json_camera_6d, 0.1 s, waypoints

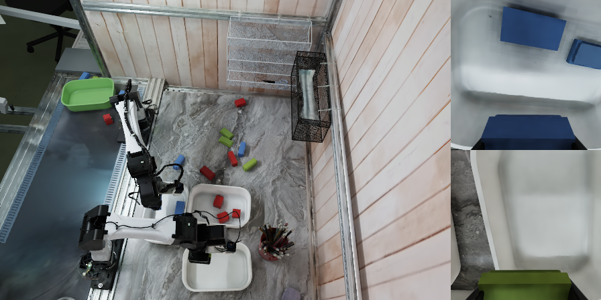R -66 347 1080, 18 51 84, -10 86 -50, 62. L -264 194 1201, 3 60 80, 11 79 -60, 62. Camera 1233, 0 -51 -86
{"right": {"position": [-0.066, 0.347, 1.080], "rotation": [0.979, 0.000, -0.206, -0.105, 0.862, -0.495], "gripper": 0.062}, "left": {"position": [-0.264, 0.194, 1.201], "rotation": [0.994, -0.106, 0.041, 0.109, 0.790, -0.603], "gripper": 0.062}}

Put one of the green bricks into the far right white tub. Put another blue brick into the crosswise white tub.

{"right": {"position": [-0.047, 0.376, 1.081], "rotation": [0.986, -0.061, -0.153, -0.026, 0.857, -0.515], "gripper": 0.048}, "left": {"position": [-0.270, 0.217, 1.215], "rotation": [0.999, -0.048, 0.000, 0.039, 0.803, -0.595], "gripper": 0.048}}
